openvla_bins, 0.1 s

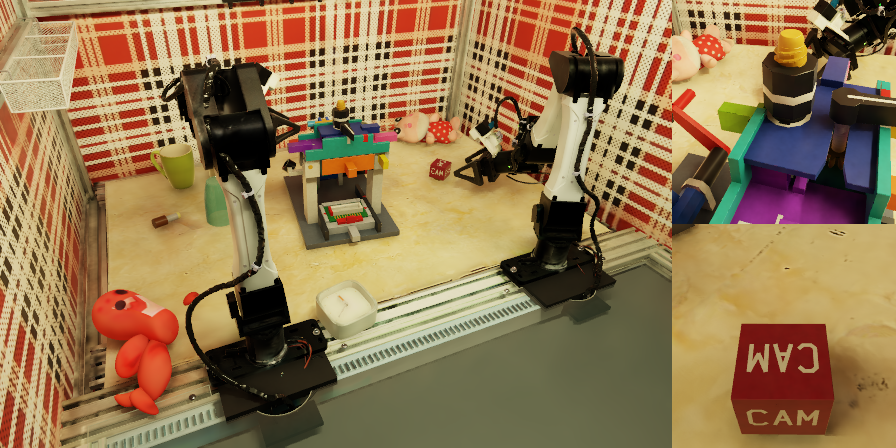R 345 -154 1232, -77 2 64, 55 -48 68, 78. L -98 -205 947, 85 -10 52, 50 51 -70, 50. Camera 640, 0 -82 -58

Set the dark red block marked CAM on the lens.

123 128 132 128 127 128 217 128 128 128 128 128 128 139
